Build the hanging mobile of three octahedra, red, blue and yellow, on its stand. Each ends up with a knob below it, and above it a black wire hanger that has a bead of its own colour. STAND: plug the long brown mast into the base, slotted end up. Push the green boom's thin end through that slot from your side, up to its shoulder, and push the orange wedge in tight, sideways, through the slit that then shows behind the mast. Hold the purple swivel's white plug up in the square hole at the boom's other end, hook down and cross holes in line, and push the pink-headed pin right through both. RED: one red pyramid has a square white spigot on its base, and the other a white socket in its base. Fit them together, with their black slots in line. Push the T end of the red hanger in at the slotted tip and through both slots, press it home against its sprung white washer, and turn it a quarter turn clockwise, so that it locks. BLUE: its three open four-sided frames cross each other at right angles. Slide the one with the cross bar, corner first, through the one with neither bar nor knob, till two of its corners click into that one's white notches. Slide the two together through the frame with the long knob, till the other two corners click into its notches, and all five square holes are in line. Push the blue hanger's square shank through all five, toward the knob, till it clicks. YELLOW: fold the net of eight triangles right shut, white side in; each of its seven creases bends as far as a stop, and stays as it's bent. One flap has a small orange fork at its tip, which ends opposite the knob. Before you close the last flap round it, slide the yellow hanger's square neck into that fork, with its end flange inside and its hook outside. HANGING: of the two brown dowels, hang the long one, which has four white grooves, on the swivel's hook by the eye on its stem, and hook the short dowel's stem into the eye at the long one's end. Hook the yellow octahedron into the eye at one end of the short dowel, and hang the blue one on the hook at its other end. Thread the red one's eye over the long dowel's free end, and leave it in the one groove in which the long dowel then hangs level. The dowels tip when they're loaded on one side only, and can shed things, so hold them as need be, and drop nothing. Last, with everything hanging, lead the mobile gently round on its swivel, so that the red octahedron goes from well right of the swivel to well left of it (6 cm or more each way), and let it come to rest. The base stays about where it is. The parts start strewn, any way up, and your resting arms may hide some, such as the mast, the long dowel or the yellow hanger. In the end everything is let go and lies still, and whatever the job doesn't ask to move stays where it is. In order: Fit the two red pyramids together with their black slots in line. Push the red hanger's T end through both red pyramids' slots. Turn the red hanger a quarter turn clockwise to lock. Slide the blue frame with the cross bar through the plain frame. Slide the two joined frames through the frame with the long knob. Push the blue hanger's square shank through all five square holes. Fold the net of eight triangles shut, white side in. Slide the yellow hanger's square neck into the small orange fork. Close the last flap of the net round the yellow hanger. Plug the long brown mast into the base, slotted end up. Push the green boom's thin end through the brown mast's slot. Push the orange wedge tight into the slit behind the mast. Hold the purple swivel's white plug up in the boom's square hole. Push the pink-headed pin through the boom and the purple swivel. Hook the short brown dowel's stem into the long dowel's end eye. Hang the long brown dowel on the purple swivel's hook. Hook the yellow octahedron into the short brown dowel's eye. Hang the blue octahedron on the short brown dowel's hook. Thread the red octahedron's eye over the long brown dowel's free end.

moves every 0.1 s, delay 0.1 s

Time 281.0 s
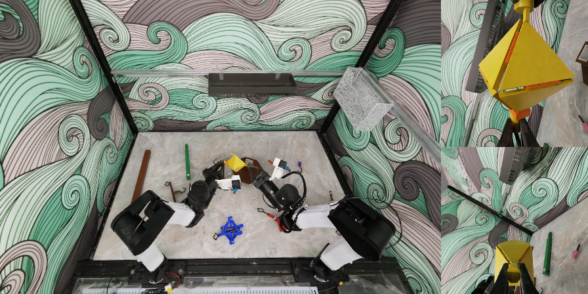C549 R527659369444482581530587540013 L502664377542492590525597497011

L500502499
L500502499
L500502499
L500502500
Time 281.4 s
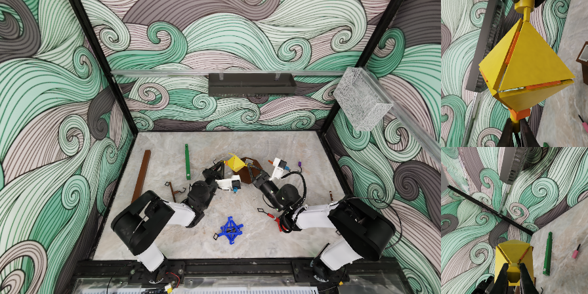C549 R527659369444482581530586540013 L502664377542492591525597497011

L501502500
L501502500
L501502499499500501490
L500503498
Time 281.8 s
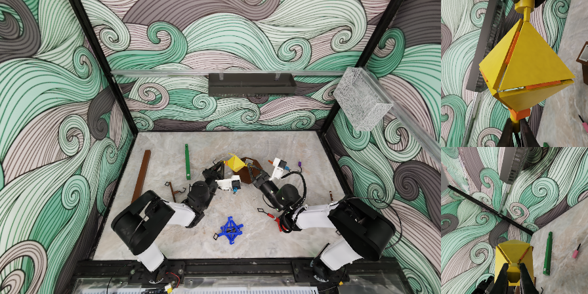C549 R527659369444482581530586540013 L502664377542491590526597497011

L500503498
L501503498
L501503498
L501503498
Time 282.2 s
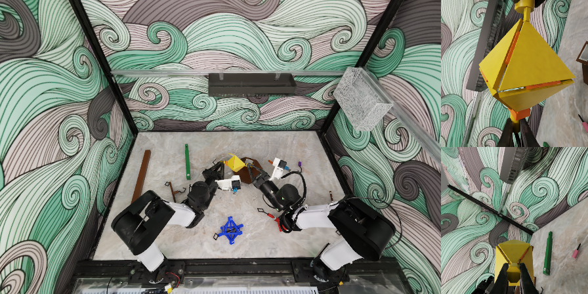C549 R527659369443482580530586540013 L502665377541491591526597498011

L501503499
L501502499
L501502499
L501502499
L501502499
L501501499
L501501499
hold
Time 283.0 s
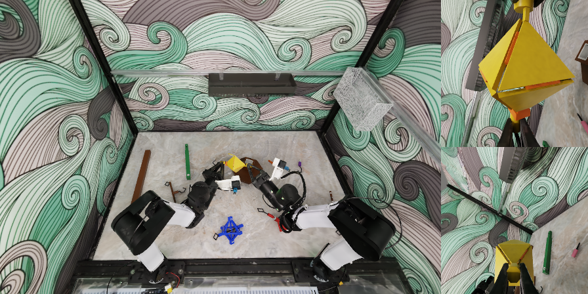C549 R527659369443483580530587540012 L502665377541492591525597497011

hold
hold
hold
hold
